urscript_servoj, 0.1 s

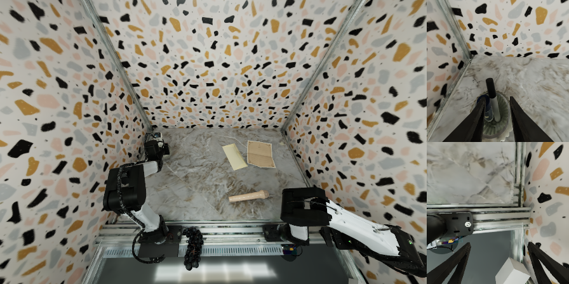R joints -114 59 49 -76 -20 -114, -8 -464 135, 29 -18 -94, -1 -98 19, 94. L joints 9 101 48 29 3 1, 481 376 129, 91 10 -40, 11 -99 0, 40. Camera -53 60 794, 64 -2 -77, -1 -100 1
servoj([-1.9893, 1.0354, 0.8480, -1.3329, -0.3441, -1.9970]) # right
rq_move(2) # right
servoj([0.1594, 1.7569, 0.8323, 0.5127, 0.0562, 0.0236]) # left
rq_move(148) # left

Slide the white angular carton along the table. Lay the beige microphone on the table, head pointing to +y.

servoj([-2.1201, 1.1214, 0.8625, -1.2625, -0.2511, -2.0210]) # right
rq_move(0) # right
servoj([0.1464, 1.5527, 0.7505, 0.3959, 0.0598, 0.0417]) # left
